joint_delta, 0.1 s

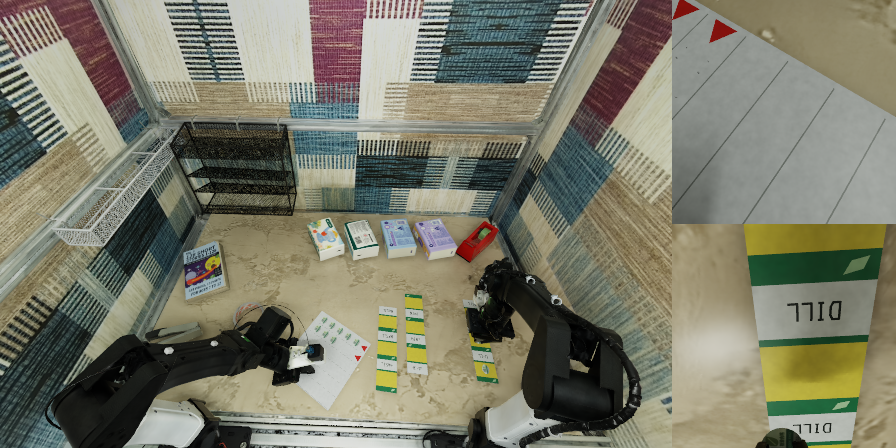R joints -12 90 57 -59 1 -4, 242 -364 46, -6 -2 -100, -15 -99 2, 12. L joints -35 78 24 -8 32 47, 159 83 16, 0 -66 -75, -100 0 -1, 0. Camera -102 -1 834, 69 3 -72, 3 -100 -1

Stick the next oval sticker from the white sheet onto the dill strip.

R473508508521484439494 L501504499487492499500
